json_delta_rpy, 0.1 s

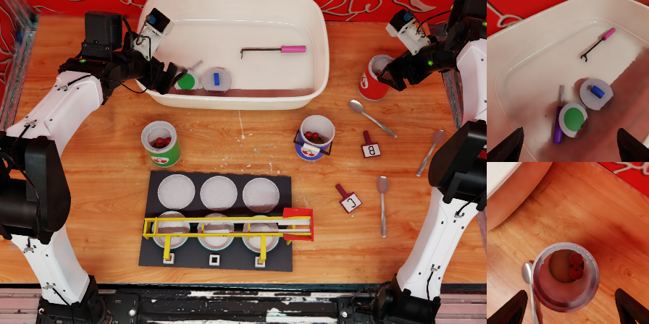R 538 -357 110, 39 32 -86, 63 -78 -1, 87. L 522 169 135, 59 -52 -62, -66 -75 1, 87. Camera -12 18 860, 38 -3 -93, 1 -100 3

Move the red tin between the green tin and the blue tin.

{"right": {"position": {"x": 1.3, "y": 1.6, "z": -3.5}, "grip": 1.00}}
